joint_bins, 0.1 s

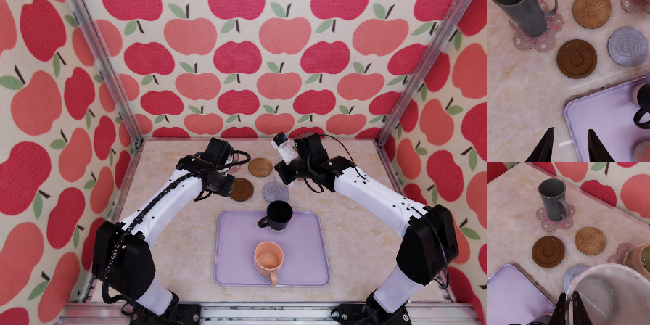R joints 31 97 81 -26 -5 -4, 406 -39 218, 58 46 -67, 61 -79 -1, 8. L joints -26 89 79 -52 -3 -6, 349 146 193, 44 -16 -88, -33 -94 0, 34. Camera -128 77 882, 64 0 -77, 0 -100 0

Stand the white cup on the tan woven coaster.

127 138 137 129 128 129 0 128 128 128 128 128 128 95
